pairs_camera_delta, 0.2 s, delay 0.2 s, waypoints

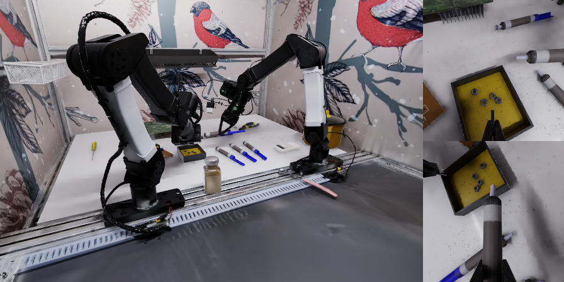R 42 -38 934, -52 85 5, 6 -2 100, 18. L -83 0 848, 6 31 95, 100 -6 -4, 3. Camera 390, 0 -93 -37

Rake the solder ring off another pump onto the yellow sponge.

R: position x=+10 y=-13 z=+59 rotation rx=+9.8 ry=-21.7 rz=-1.1 grip=-18 | L: position x=+8 y=+3 z=-12 rotation rx=-0.3 ry=-0.9 rz=-1.2 grip=-3
